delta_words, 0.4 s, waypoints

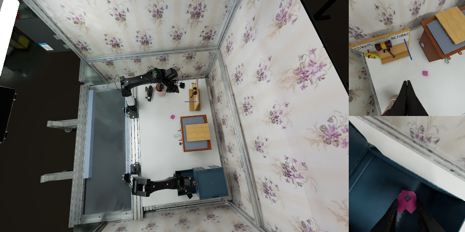R 76 1231 -247, 28 86 -42, -80 -4 -60, 33. L 22 992 476, 58 79 -19, -30 -1 -95, 0. Camera 1279, 0 96 27, 100 0 0

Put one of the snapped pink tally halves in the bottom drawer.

R right 10 down 4 away 4 tipaway 1 ccw 1 tipright 2 close 11 L up 1 away 1 tipaway 0
